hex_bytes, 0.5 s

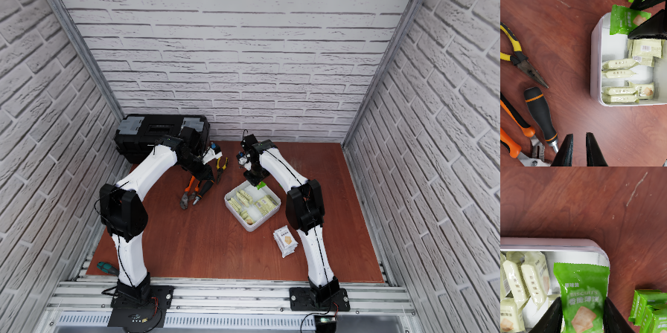R 36 801 547, -4 98 17, 74 -9 66, 36. L -155 743 524, 43 89 12, 64 -21 -74, 16. Camera 900, 1 79 61, 100 -1 0

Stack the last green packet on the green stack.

4ABD2C8228C17F086B9F7800800800800800800D52
